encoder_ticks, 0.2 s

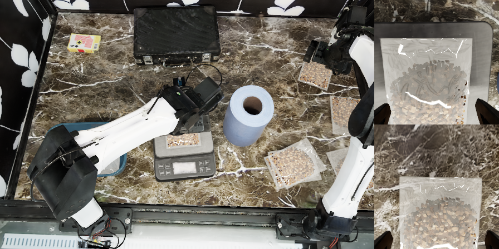R joints -8 132 109 -47 3 10, 525 -390 48, 34 -11 -94, -33 -94 0, 93. L joints -47 100 75 -54 -13 -54, 270 68 93, 26 2 -96, 14 -99 1, 94. Camera -1 53 821, 35 0 -94, 3 -100 1
1959,3549,3289,1509,2085,2164,93,1515,3191,2904,1432,1900,1439,94

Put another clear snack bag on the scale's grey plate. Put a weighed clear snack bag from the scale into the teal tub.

1961,3570,3253,1547,2085,2171,95,1523,3206,2859,1486,1903,1448,95
